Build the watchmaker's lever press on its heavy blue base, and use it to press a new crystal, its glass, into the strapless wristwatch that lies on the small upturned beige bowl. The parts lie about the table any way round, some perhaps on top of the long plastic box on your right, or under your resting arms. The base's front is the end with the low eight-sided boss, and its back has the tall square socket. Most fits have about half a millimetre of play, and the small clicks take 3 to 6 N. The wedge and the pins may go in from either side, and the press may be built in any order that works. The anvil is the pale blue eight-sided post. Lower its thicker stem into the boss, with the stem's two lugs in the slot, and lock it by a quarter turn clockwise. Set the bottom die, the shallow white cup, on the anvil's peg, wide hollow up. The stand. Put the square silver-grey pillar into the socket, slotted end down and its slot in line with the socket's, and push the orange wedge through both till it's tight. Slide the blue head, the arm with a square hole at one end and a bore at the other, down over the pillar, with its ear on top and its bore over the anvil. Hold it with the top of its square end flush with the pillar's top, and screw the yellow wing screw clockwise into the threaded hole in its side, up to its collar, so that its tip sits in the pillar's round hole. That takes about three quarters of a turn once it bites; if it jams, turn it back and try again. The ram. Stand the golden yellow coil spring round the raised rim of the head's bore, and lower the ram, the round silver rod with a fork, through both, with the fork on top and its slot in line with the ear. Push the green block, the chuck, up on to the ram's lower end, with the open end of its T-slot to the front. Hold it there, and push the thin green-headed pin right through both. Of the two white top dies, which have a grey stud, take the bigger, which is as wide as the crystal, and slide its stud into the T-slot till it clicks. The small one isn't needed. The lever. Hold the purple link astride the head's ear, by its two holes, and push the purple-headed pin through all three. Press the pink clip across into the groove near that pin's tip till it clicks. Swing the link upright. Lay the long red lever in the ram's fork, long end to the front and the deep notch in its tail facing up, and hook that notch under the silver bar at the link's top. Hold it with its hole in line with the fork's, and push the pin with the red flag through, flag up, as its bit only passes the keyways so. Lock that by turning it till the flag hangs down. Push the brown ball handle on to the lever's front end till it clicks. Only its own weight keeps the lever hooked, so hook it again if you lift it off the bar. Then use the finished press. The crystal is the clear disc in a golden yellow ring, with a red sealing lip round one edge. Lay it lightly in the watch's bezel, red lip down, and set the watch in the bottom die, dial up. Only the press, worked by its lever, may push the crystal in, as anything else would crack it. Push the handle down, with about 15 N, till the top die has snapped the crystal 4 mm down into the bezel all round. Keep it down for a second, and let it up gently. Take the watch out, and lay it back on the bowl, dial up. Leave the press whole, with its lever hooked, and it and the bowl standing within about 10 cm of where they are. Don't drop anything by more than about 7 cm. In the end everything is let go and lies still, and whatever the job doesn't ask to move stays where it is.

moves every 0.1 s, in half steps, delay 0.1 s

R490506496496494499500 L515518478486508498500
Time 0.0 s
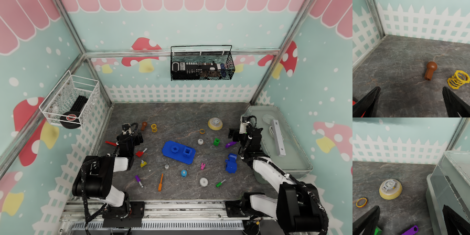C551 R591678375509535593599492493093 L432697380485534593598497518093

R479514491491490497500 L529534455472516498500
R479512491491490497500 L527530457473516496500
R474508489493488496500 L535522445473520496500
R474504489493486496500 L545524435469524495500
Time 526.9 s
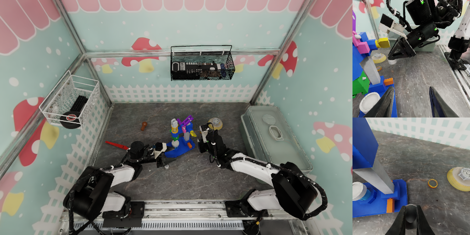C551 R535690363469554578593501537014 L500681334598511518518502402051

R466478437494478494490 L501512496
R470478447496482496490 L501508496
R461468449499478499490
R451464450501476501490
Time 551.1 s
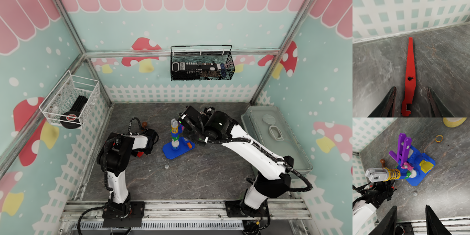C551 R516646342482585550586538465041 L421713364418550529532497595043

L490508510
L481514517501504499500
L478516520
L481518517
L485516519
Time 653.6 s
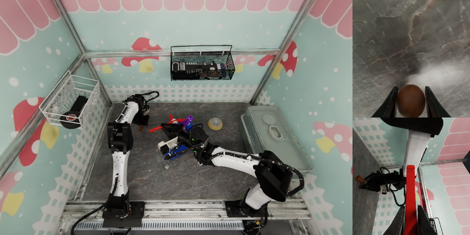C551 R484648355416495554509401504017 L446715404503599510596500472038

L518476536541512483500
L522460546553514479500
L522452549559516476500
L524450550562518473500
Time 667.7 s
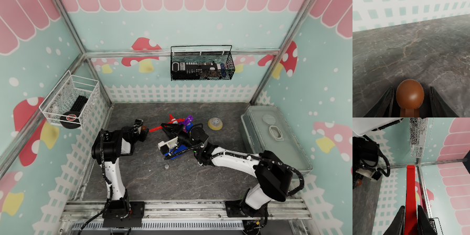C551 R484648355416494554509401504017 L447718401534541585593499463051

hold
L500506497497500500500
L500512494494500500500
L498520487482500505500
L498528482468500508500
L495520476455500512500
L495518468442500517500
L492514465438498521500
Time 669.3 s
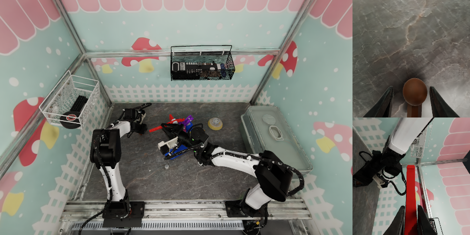C551 R484648355416494554509401504017 L445716400519586548594499465052

L496516444434502523500
L494508445435504524500
L496502446438504524500
L496500452444504521500
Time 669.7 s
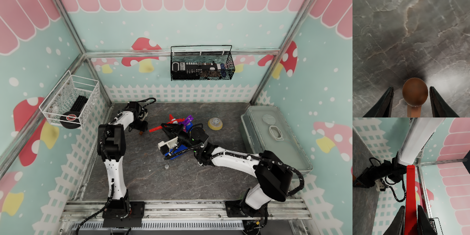C551 R484648355416494554509401504017 L445717400510596525594499465052

L497498453448504520500
L498500459459504514500
L499498463471504511500
L501498467478502509500
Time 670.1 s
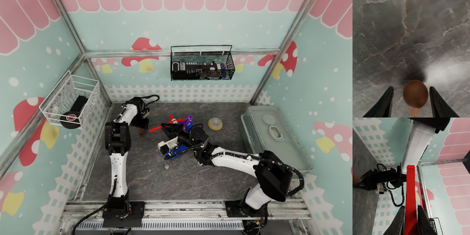C551 R484648355416494554509401504017 L445718400504600509594499465052

L504494479483502506500
L505494486487502505500
L505496483489502503500
L502496477489502503500
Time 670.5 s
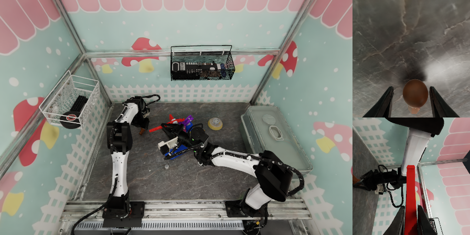C551 R484648355416494554509401504017 L445717400502600505593500464052

L502496480490502504500
L504496482492502503500
L502496483492502503500
L504496484493502502500
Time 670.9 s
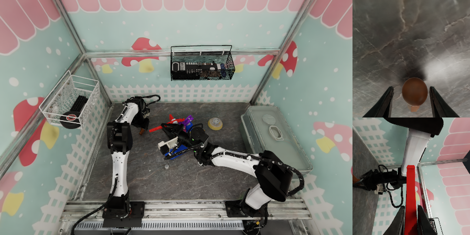C551 R484648355416494554509401504017 L445717399502600503593500464052

L501498490
L500500494
hold
hold
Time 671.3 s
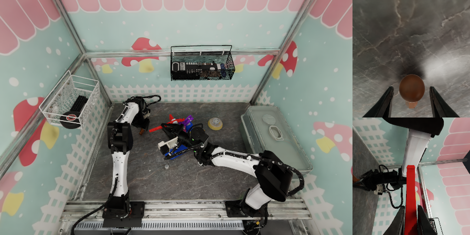C551 R484648355416494554509401504017 L445717398501600501593499464052

hold
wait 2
L502506507503502500495
L503512511504502501495
L506518514
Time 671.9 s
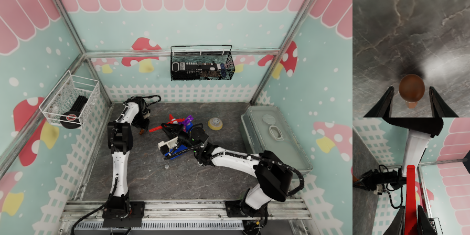C551 R484648355416494554509401504017 L445717398501600501593499464049

L507522513501504501500
L506518508
L504508507
L502500507
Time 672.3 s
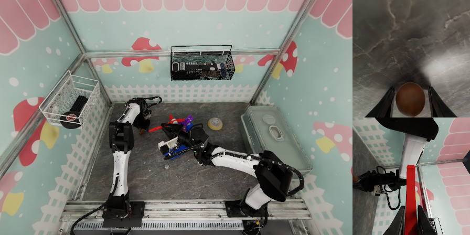C551 R484648355416494554509401504017 L446720398500600500593500462048

L500498506
L500498506503500500495
L502498504503500500495
L501498501503500500495
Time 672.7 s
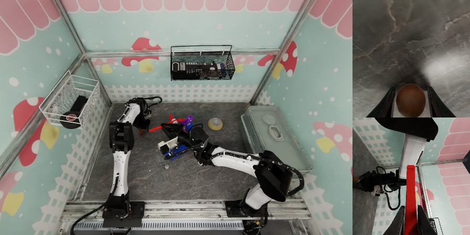C551 R484648355416494554509401504017 L446721399500600501593500462045

L500498500501500499495
L500498497500500500495
L501498496500500500495
L500498494500500500495
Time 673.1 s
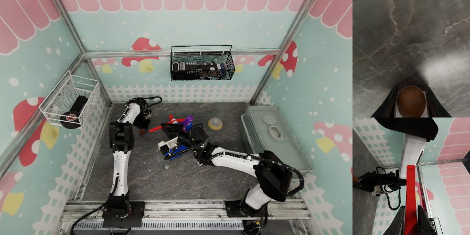C551 R484648355416494554509401504017 L446721400500600502592500462039

L500496494500500500495
L501496496500500500495
L500498497497500500495
L500498497497500500509
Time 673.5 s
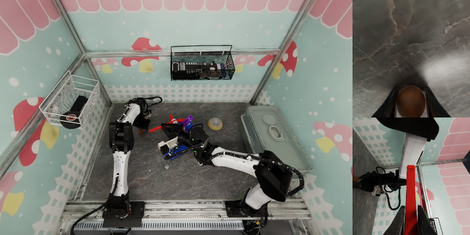C551 R484648355416494554509401504017 L446721400500600502592501462037

L500496497
hold
hold
L501486501504500498500
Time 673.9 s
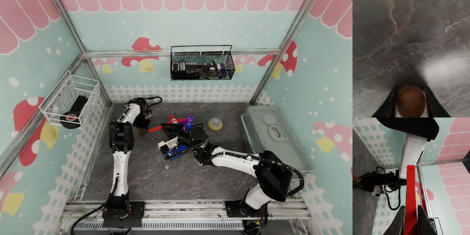C551 R484648355416494554509401504017 L446721399500600502592500462037

L503474508508500497500
L505464521517500494500
L506454528524500492500
L508442535539500488500
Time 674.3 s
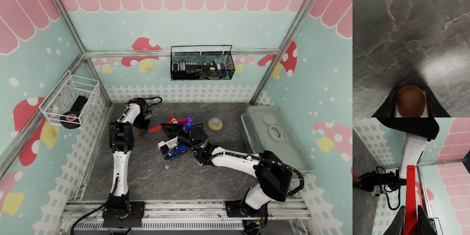C551 R484648355416494554509401504017 L446720399500600501592500462037

L509432542552502480500
L510426545562502476500
L511420555570502473500
L508422558573502473500
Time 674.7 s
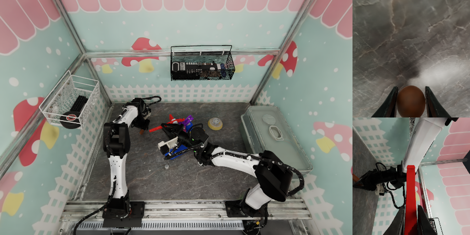C551 R484648355416494554509401504017 L448715398505599514592500461037

L506422558573500473500
L506422558574502471500
L507418556576502473500
L507416556577502471500
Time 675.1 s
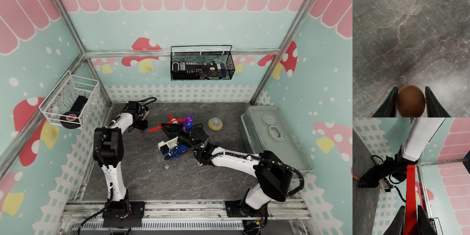C551 R484648355416494554509401504017 L448709399517590541592500461037

L507410556577502471500
L507410554580502471500
L505408549580502471500
L507406545583502471500
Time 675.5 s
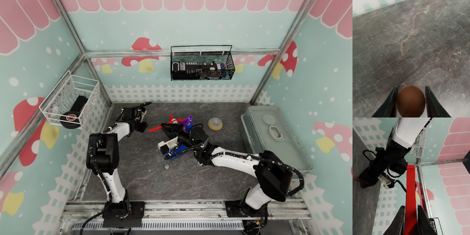C551 R484648355416494554509401504017 L449706400525577559592500461037

L505404544583502471500
L504402540586502471500
L502400532586502471500
L501410528580502474500
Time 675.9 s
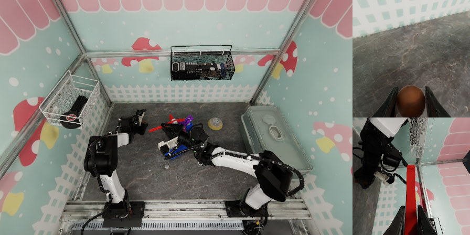C551 R484648355416494554509401504017 L450703402532552579593500462037

L500428520573504476500
L499448513560504480500
L499458507550504482500
L497462506541502486500
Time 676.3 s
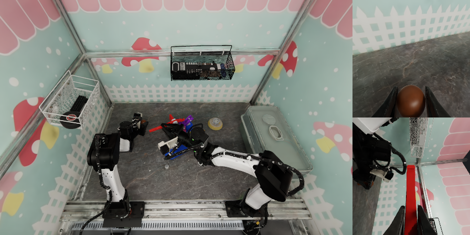C551 R484648355416494554509401504017 L450701403536529588593499462037

L497470503532502492500
L497480500525502494500
L496490499520502497500
L496498499517502497500
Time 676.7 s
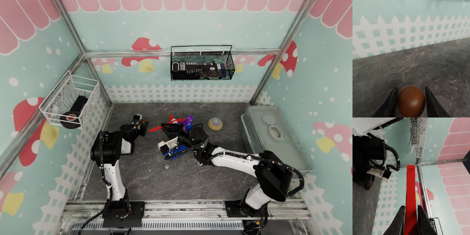C551 R484648355416494554509401504017 L450702404537521590593499462037

L494500497516502498500
L494494497516500498500
L494490497514500497500
L494488497514500497500
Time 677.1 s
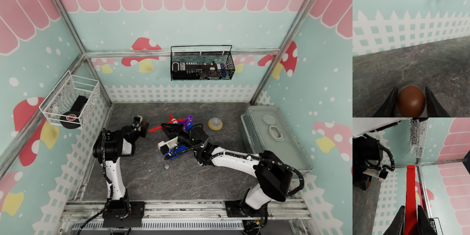C551 R484648355416494554509401504017 L450705404537520590592499462037

L494494497513500498500
L494498497511500497500
L494494497511500497500
L494486497513500498500
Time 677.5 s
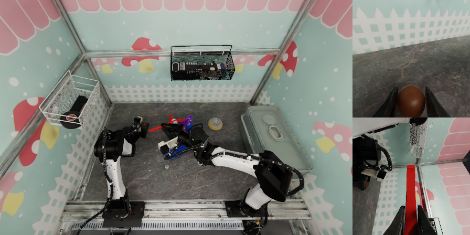C551 R484648355416494554509401504017 L450708404538521590592499462037

L493478499513500498500
L493478499513500498500
L493478499513500498500
L493478499513500498500
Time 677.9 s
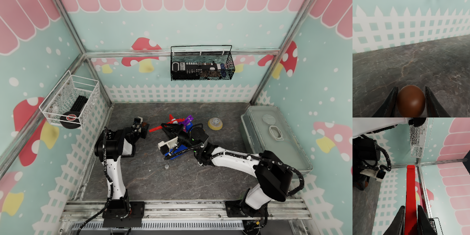C551 R484648355416494554509401504017 L450708404537521590592499462037

L494480497513500498500
L499484499510502498500
L501488499507502498500
L503492500
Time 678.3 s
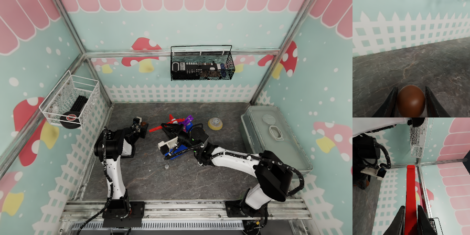C551 R484648355416494554509401504017 L449707404537517591593500462037

L500494500
hold
hold
L500504500
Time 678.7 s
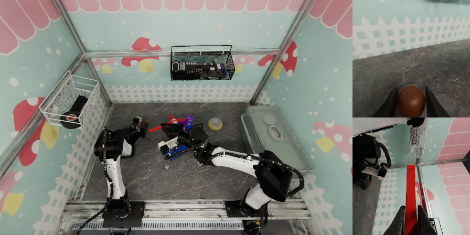C551 R484648355416494554509401504017 L450705404538515591592500461037

hold
L500504500
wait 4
L500506500
L499510501500500500500
L499516501
L499514501
L499508504
L499508504
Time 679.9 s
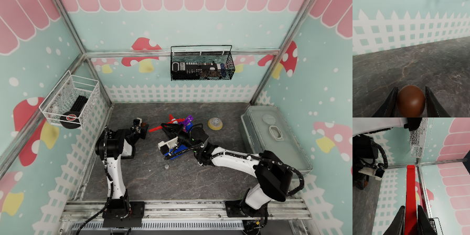C551 R484648355416494554509401504017 L450708403538516591592499461038

L499508504
L499508504
L499510504497498500500
L499510504
